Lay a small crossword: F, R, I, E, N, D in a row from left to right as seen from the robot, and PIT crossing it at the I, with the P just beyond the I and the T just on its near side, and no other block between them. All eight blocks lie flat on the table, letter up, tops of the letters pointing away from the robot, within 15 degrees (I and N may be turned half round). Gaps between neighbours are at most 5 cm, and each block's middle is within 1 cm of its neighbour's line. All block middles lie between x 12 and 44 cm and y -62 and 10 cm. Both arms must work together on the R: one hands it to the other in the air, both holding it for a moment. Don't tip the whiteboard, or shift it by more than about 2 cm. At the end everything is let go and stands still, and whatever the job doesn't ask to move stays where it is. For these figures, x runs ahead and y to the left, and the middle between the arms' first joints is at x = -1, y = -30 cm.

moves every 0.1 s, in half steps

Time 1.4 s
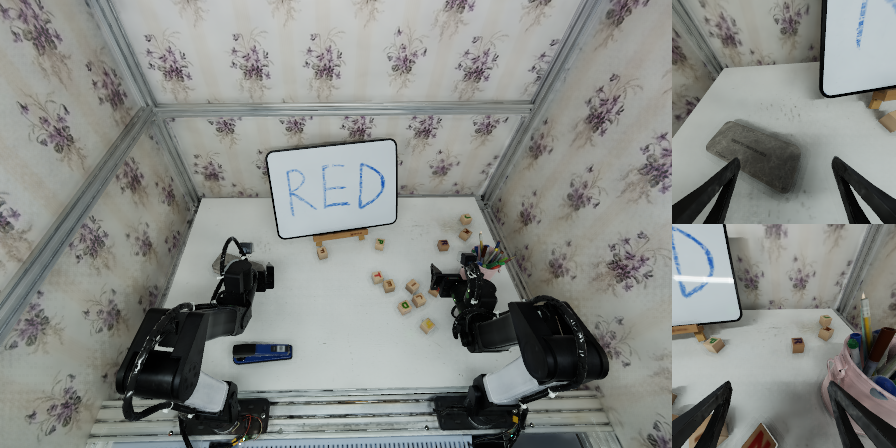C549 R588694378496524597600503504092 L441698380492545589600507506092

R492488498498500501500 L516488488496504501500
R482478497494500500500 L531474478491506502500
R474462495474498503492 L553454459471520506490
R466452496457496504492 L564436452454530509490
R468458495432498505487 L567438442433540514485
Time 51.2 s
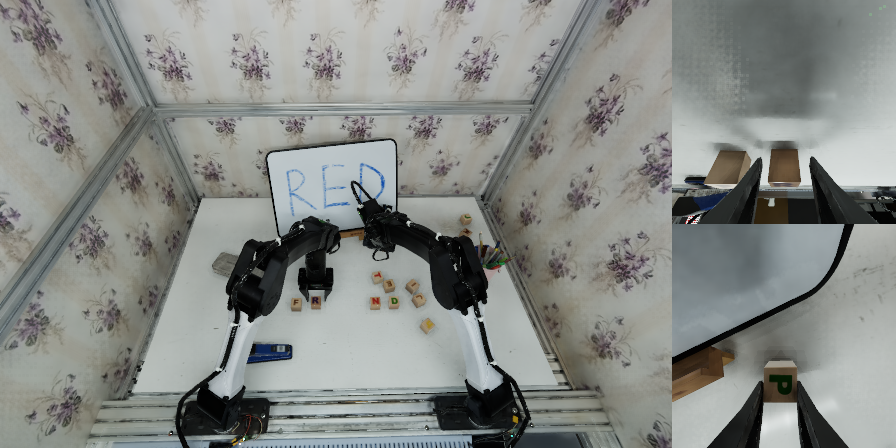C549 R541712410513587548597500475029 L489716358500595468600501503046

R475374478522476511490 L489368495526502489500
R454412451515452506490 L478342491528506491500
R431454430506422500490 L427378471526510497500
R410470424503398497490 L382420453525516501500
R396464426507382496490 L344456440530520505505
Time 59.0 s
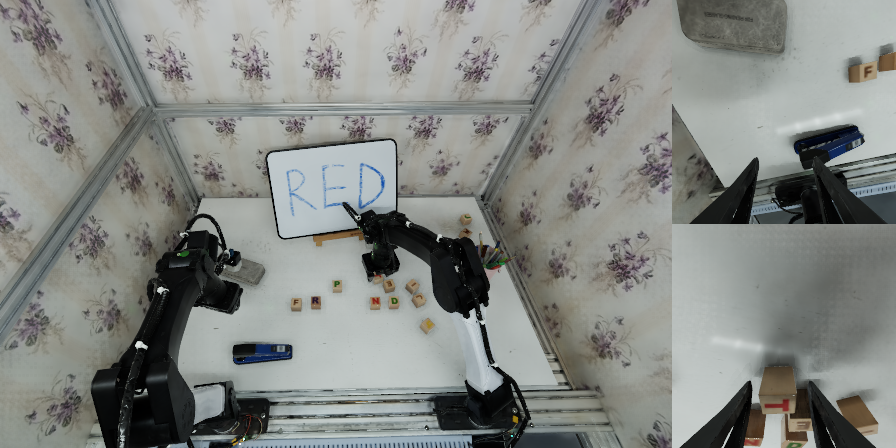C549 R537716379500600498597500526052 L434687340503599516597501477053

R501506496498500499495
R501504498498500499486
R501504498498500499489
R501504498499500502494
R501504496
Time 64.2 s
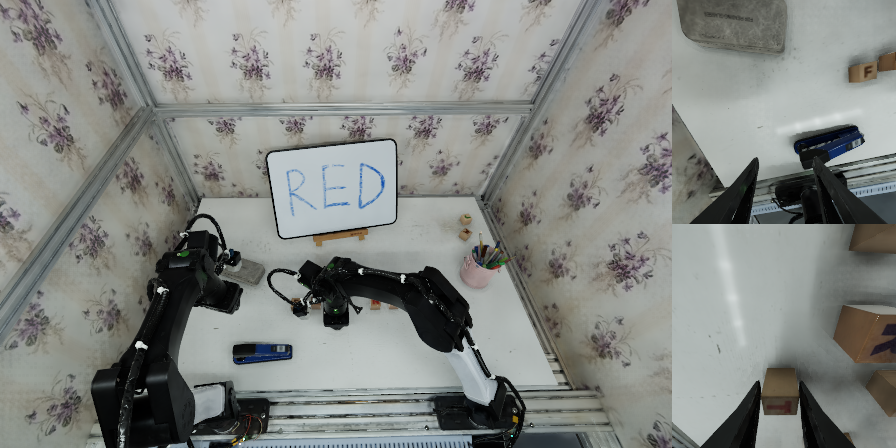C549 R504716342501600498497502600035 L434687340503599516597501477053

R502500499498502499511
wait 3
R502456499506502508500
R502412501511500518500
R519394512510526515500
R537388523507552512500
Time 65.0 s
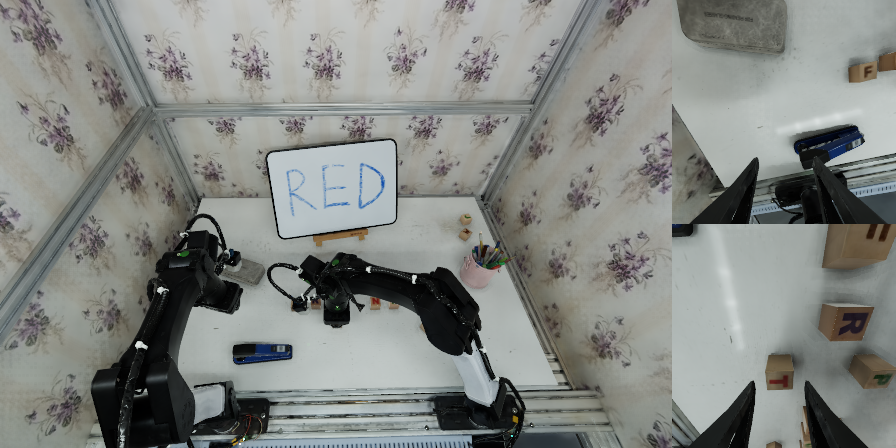C549 R504707343496600502500498600045 L434687340503599516597501477053

R558426536501590504500
R573462550494620500500
R579482552492640500500
R574484546491648502500
R567484540493652504500
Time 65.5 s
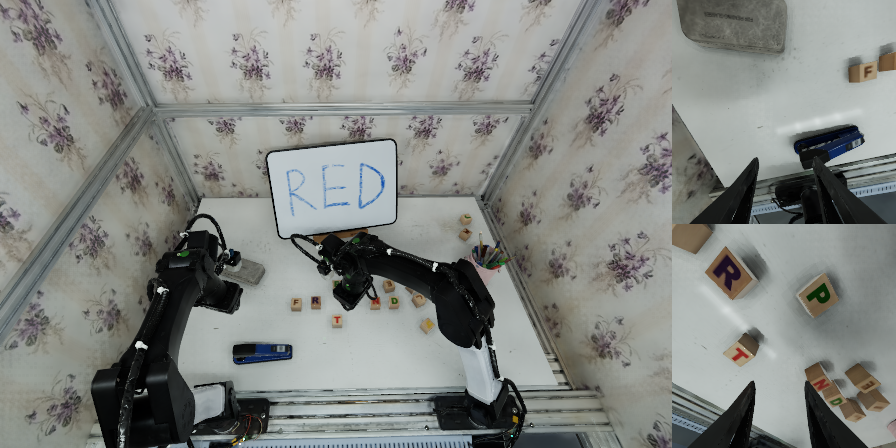C549 R515703351498600501560501580045 L434687340503599516597501477053

R565486535493656504500
R565486535494658507505
R565484535497660510505
R564484537499660510500
R559482542503660511500
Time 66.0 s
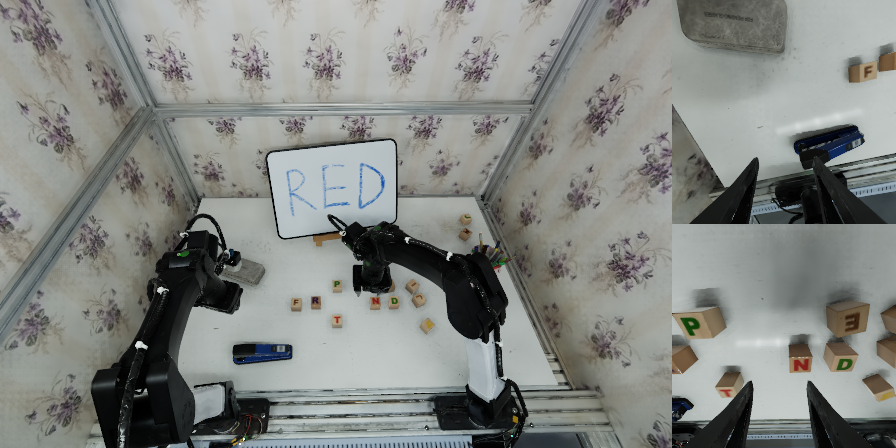C549 R527704358497600497600503498050 L434687340503599516597501477053

R556484550507658512500
R560486553509658513500
R565486556511648512500
R566486559514640510500
R558484552514612508500
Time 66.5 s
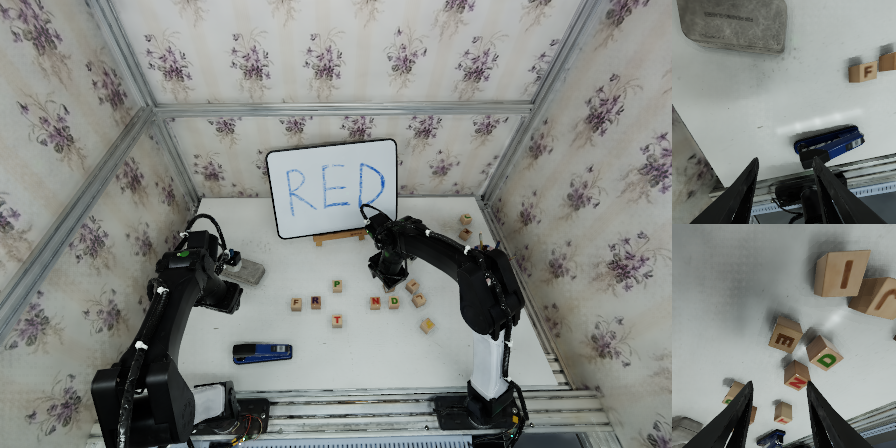C549 R539704368493600503553506416050 L434687340503599516597501477053

R550484544513586506500
R535484529512554501500
R525484520511532499500
R519484512511518497500
R519484507509512496500
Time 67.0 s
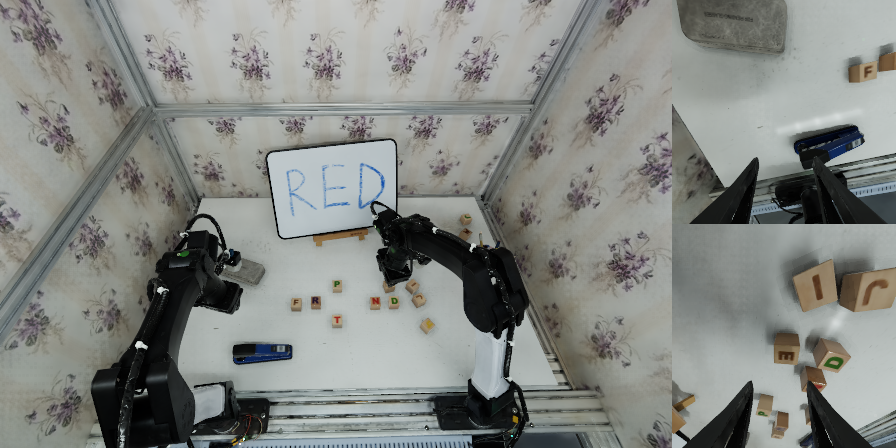C549 R542704371492600506528508404050 L434687340503599516597501477053

R519484507509508496500
R519484507509506496500
R517486507509506496500
R513490506507504498500
R507498504
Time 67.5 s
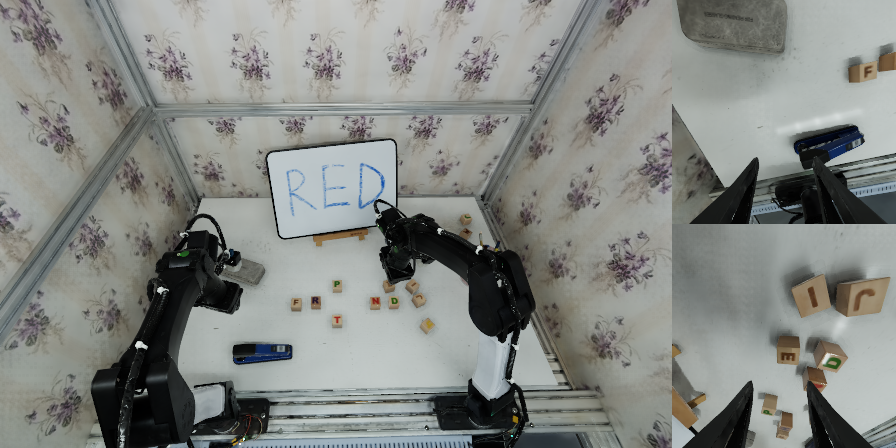C549 R544702372494599511525512404050 L434687340503599516597501477053

hold
hold
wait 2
R504528495491498495500
R506552493486496492500
R506552493486498492500
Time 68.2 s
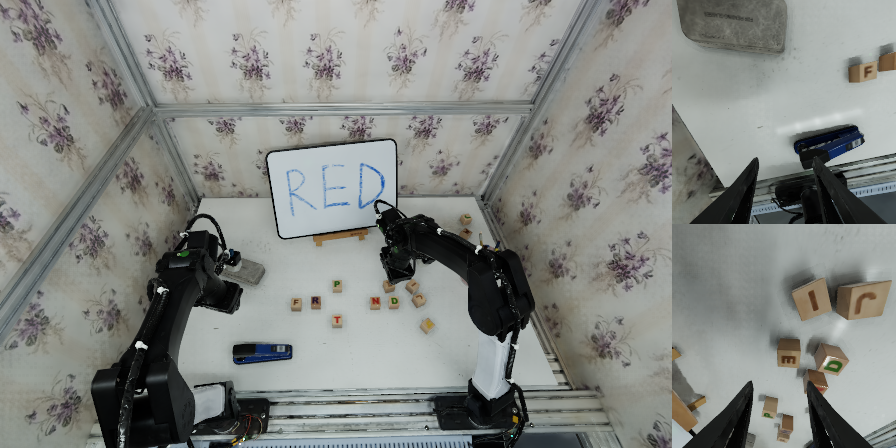C549 R544703372495599511525512404050 L434687340503599516597501477053

R504546493487498494500
R502528494491498495500
R501518496495498496500
R501518496494498498500
R501518496494498498500
R501516496494498498500
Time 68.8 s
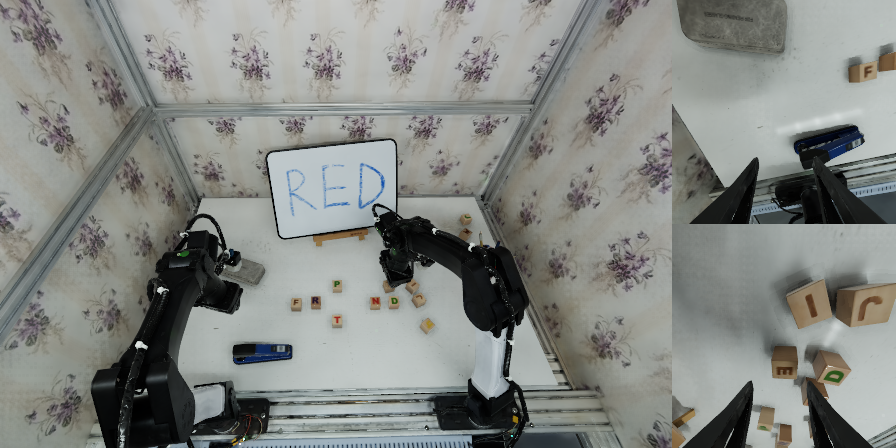C549 R545707372497600506525507403050 L434687340503599516597501477053

R501512498
R499506498
hold
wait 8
R498522499495500496500
R499548502487500494500
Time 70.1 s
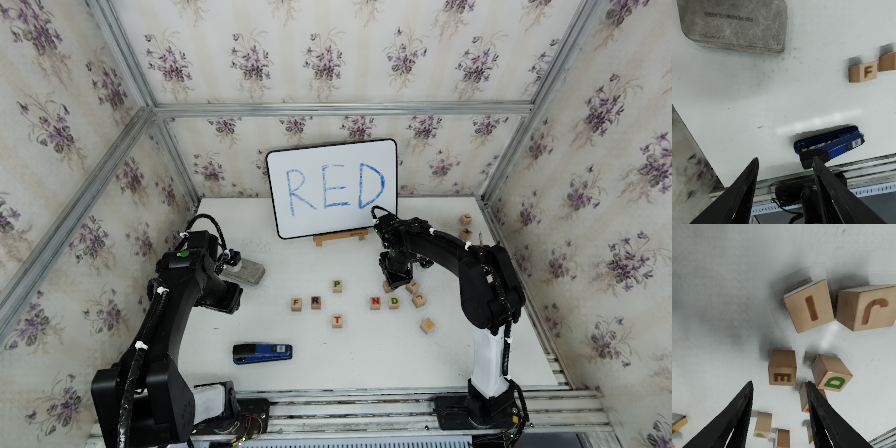C549 R545710371498600504526504403050 L434687340503599516597501477053

R500552500488500492500
R501542498489500495500
R501516498
hold
R499500502500500500487
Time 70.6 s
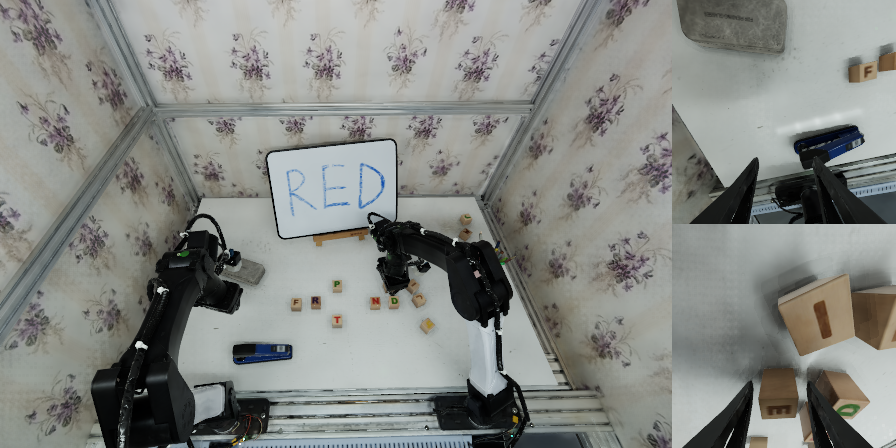C549 R546717371501600498526498403050 L434687340503599516597501477053

R499498502500500500487
R499498502500500500492
hold
hold
hold
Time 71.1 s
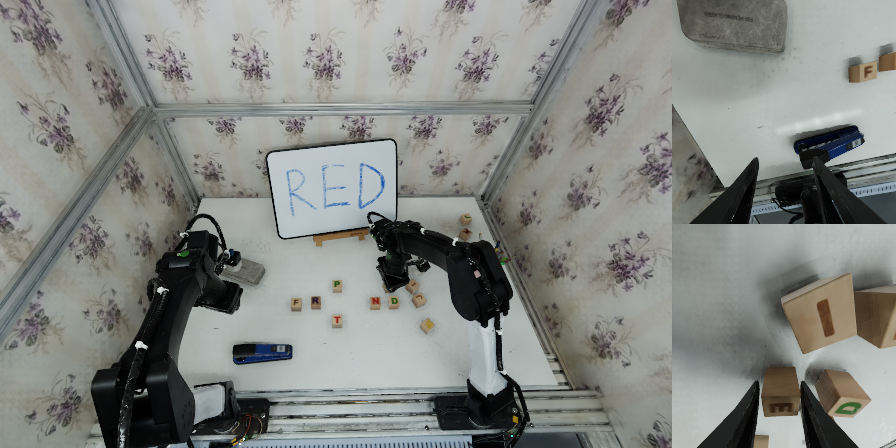C549 R545716371501600498526498403037 L434687340503599516597501477053

R500502500500500500481
R500502500500500500481
R500500500500500500488
R500500500500500500489
R499460502509500505489
R499420502520500510490
R499388504529500515490
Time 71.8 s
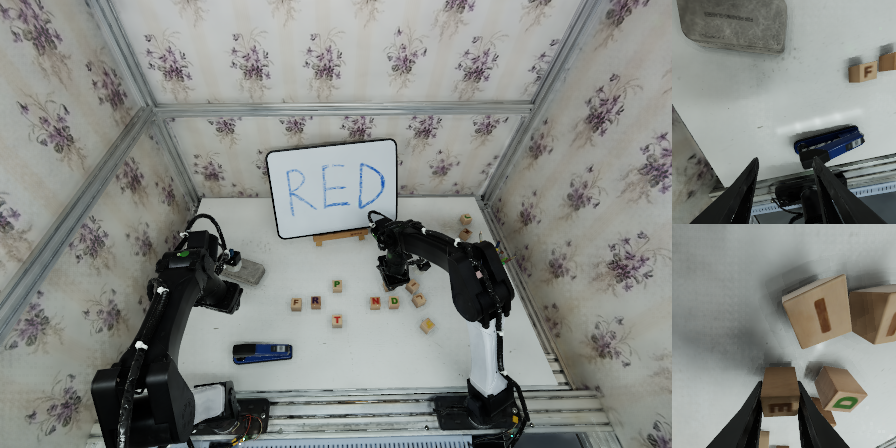C549 R545713371499600501526501403029 L434687340503599516597501477053

R499364502534500518490
R482398489523464513490
R468448474508428502490
R456486464496390493490
R446490464495364490490
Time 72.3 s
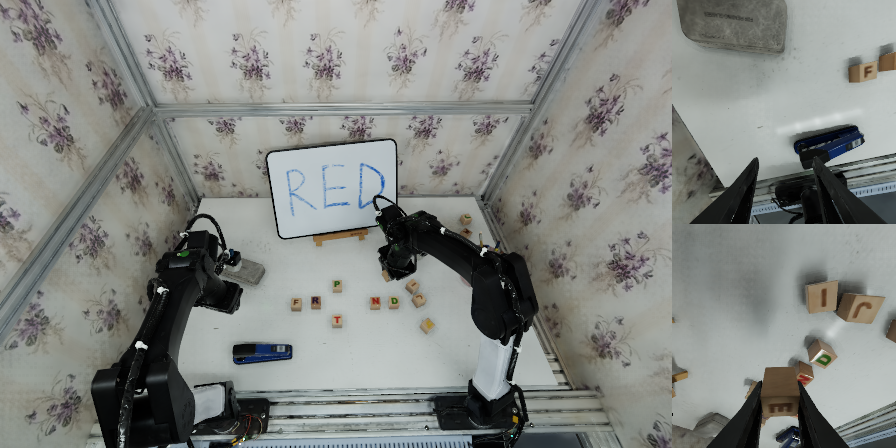C549 R543698371492599510547513413029 L434687340503599516597501477053

R443492467497348489490
R450494465500340487490
R454494464502336486490
R458494465504334487490
R459492469508332488490
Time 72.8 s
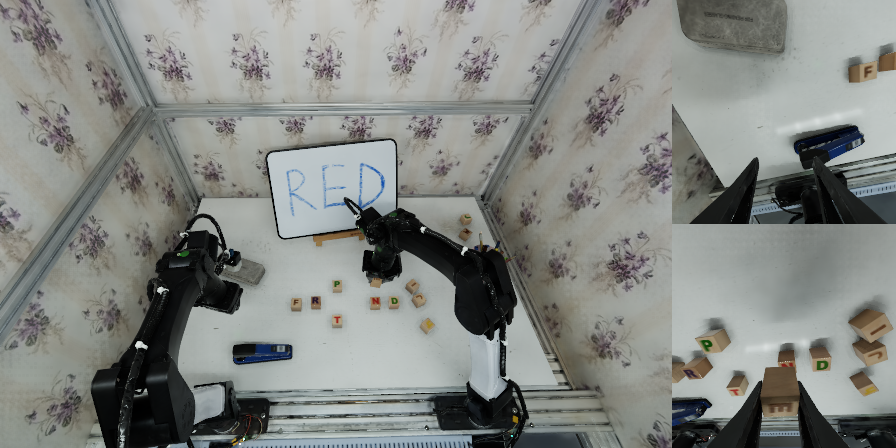C549 R532697365494600500600506497029 L434687340503599516597501477053

R460492474512332489490
R461492476515334490490
R458494479517334490490
R454498478520336495490
R449502481521336500490
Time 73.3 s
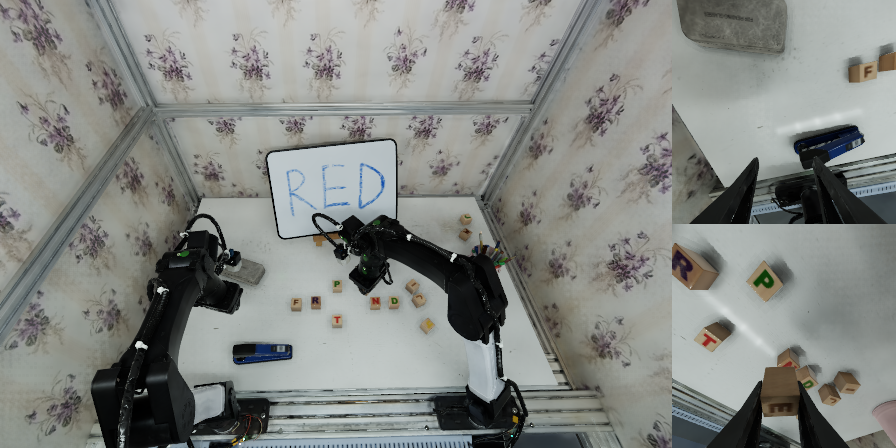C549 R524697359497600501556501583029 L434687340503599516597501477053

R454524485518358503490
R460540488517380505490
R470554497510422503490
R473558507504452499490
R476556510501476498490
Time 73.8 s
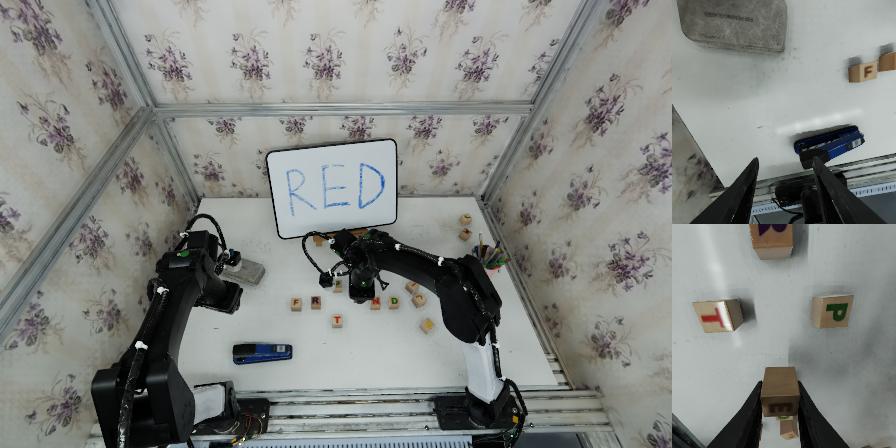C549 R520707357497600500502500600029 L434687340503599516597501477053

R484558504495486494490
R485540500497492497490
R487524500500494500490
R484508504
R484500504505496504490
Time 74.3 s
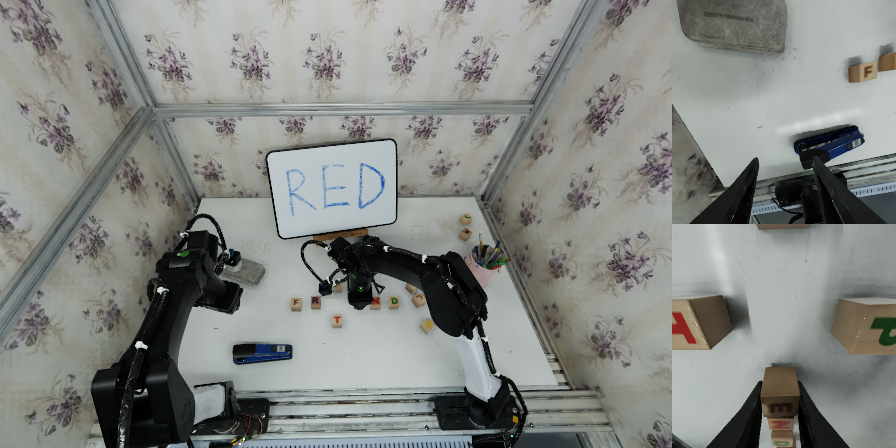C549 R521715357502600496499504600029 L434687340503599516597501477053

R484500504505498504490
R485500502
R485500502
R485500502
R487500500
R492500500
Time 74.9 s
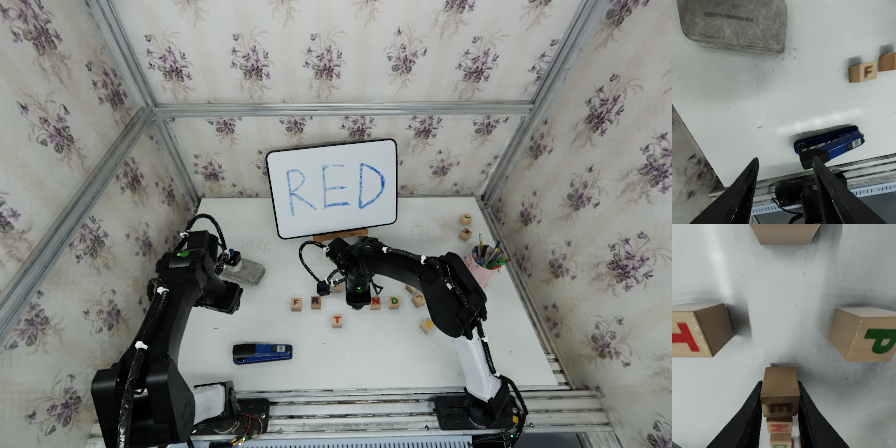C549 R519715357501600498498502600029 L434687340503599516597501477053

hold
hold
hold
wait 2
R502504499499500498506
R504510499
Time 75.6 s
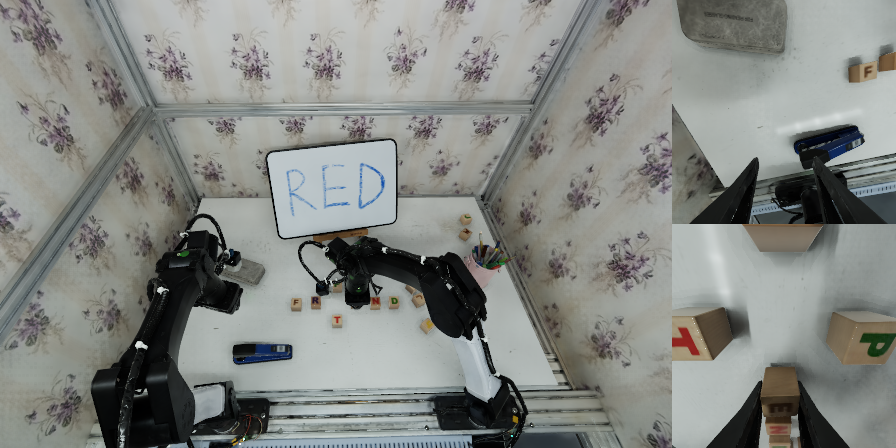C549 R519715357500600498497502600029 L434687340503599516597501477053

R504510499497500497517
R502508499497500497516
R502506499496500499511
hold
hold
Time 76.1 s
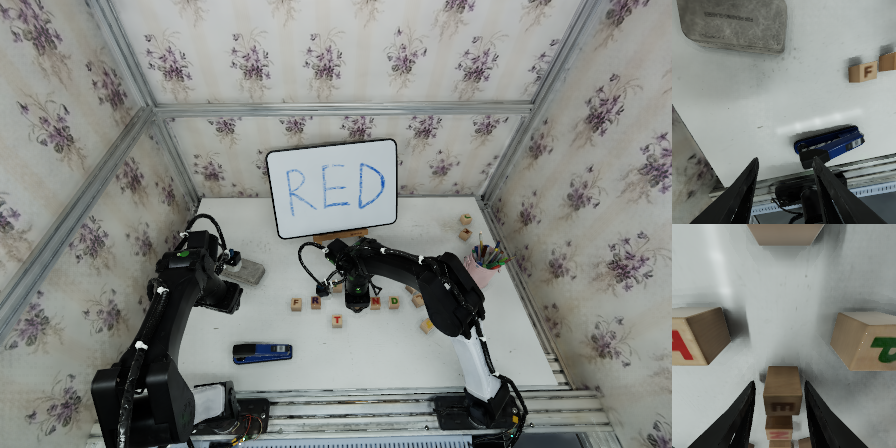C549 R519716357501600498497502600045 L434687340503599516597501477053

hold
R501456502508500509500
R501412502516500515500
R532394511516516515500
R563388520513530514500
R608430529505558510500
R640476534500578506500
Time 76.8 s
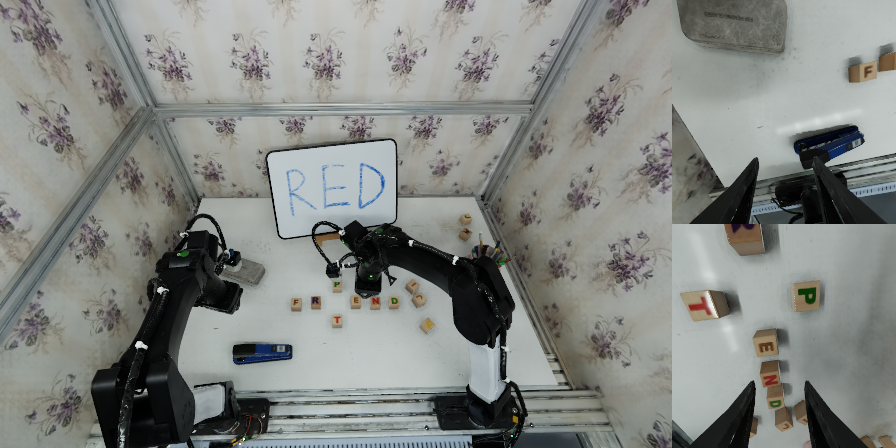C549 R528701361493600506514495599045 L434687340503599516597501477053

R651502531496592505507
R639500538504598509507
R624492546511594512506
R621488550516590511500
R596488542514568508500
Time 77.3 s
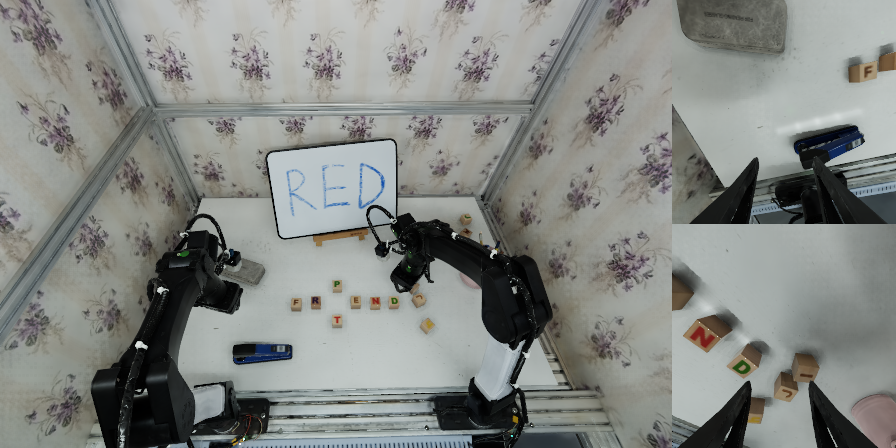C549 R554704367495600506563498577053 L434687340503599516597501477053

R575488534512548508500
R540488520511526505500
R516486509510512503500
R503486503510506503500
R501484502508504502500
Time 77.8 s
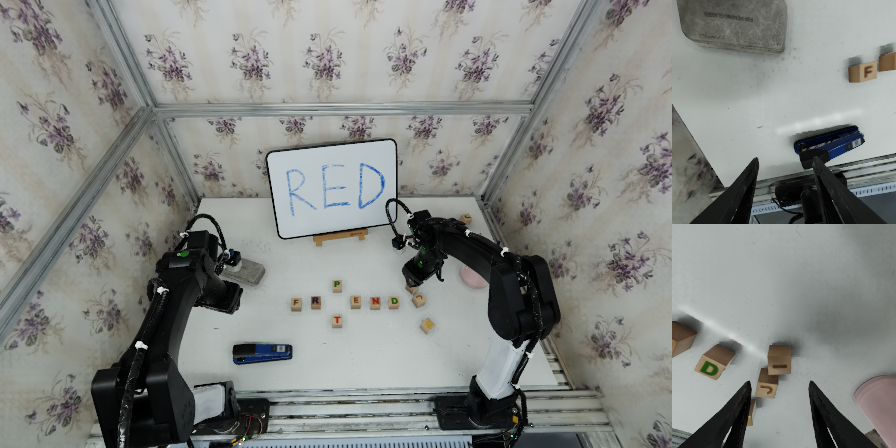C549 R564704371496600509578498563053 L434687340503599516597501477053

R501484502508502502500
R502484501508502502500
R502486501508502502500
R502492501
hold
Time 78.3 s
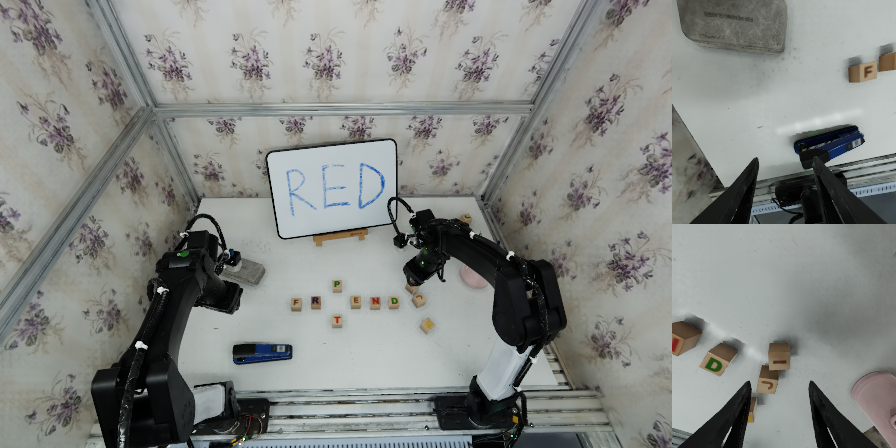C549 R564702371495599512578497562053 L434687340503599516597501477053

R501504502
R502504501
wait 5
R497530503490500497500
R493556508483500495500
R493576508477500493500
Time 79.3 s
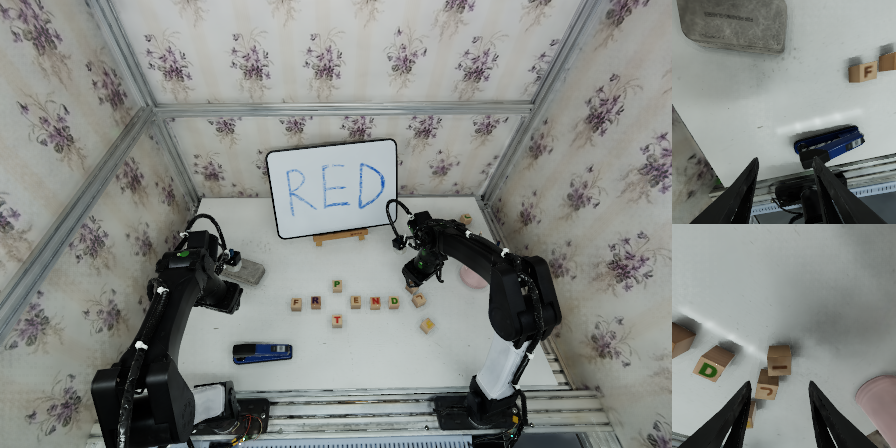C549 R564705371496599509578498562053 L434687340503599516597501477053

R495580509477500493500
R496552507487500496500
R496530505492500498500
R496512507498500499493
R496506507498500499493
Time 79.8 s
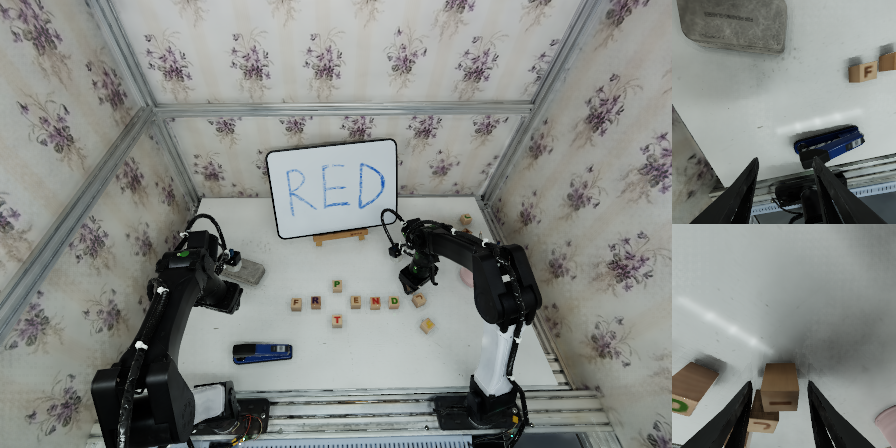C549 R564716371499600499578502562049 L434687340503599516597501477053

R498506506498500499485
R496506505498500499489
R496506505498500499494
R496506505
R498504506
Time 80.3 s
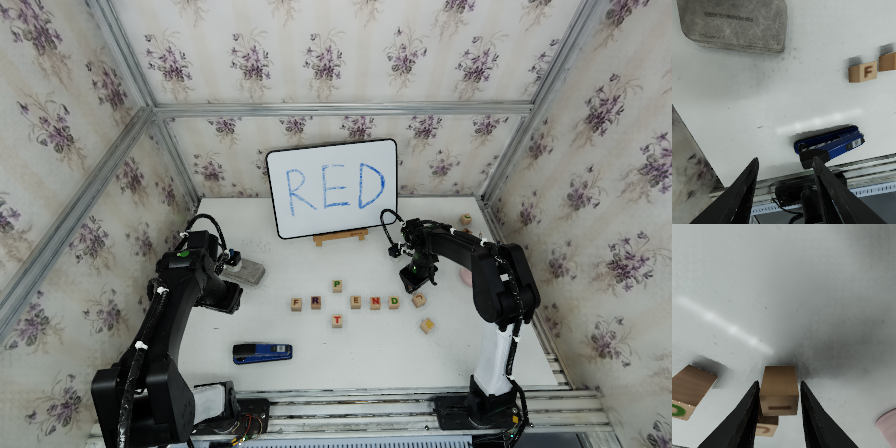C549 R564716371499600499578502562037 L434687340503599516597501477053

hold
R500498500500500500481
R501498498498500499481
R501500496498500499488
R501500496498500499489
R501460498510500503489
R500418500523500507490
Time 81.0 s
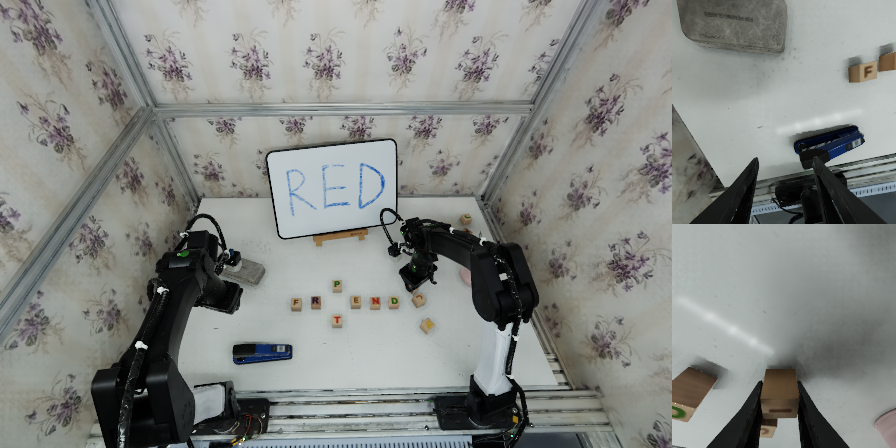C549 R564715372499600500578501562029 L434687340503599516597501477053

R499386502533500509490
R498368501540500514490
R460410486524486509490
R422460469510474503490
R384494456497456497490
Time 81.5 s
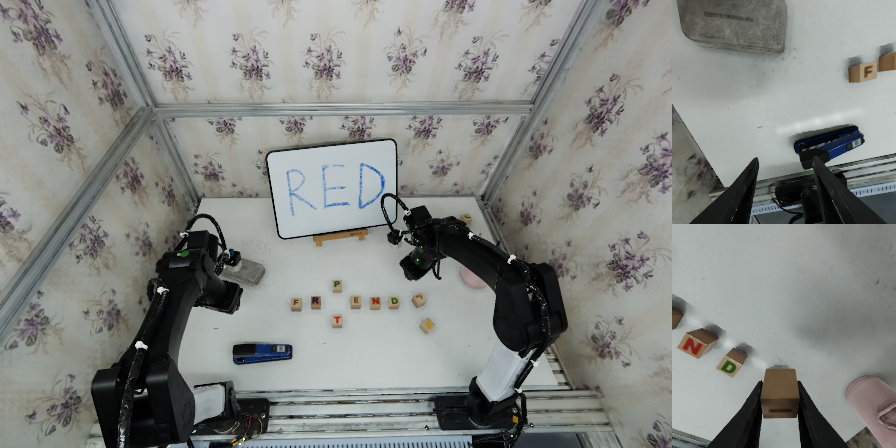C549 R559697372493598517575494565029 L434687340503599516597501477053

R365496457495444496490
R366492465495436494490
R370492466495430494490
R373492463496426493490
R372494459494424492490
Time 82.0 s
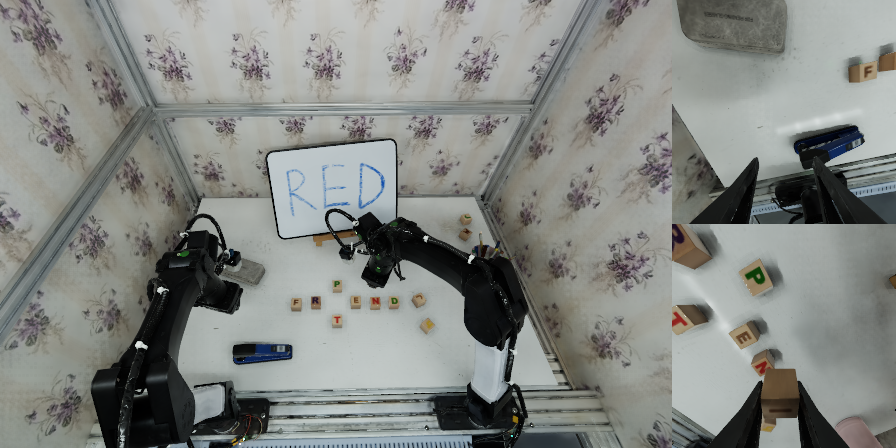C549 R531697365492599511543493590029 L434687340503599516597501477053

R372496454494426492490
R370498452494430492490
R400524458494444492490
R427552464493458494490
R469572478490476491490
